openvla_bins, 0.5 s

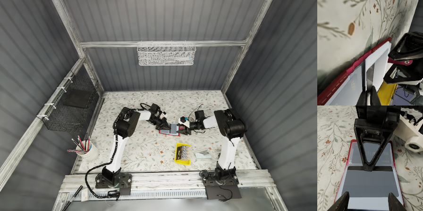R 147 171 964, -88 21 42, 12 -76 64, 52. L 80 173 975, 82 50 26, 53 -52 -67, 6. Camera 876, -1 -64 -77

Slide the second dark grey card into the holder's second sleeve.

128 128 128 129 128 128 139 131 126 128 129 127 128 17
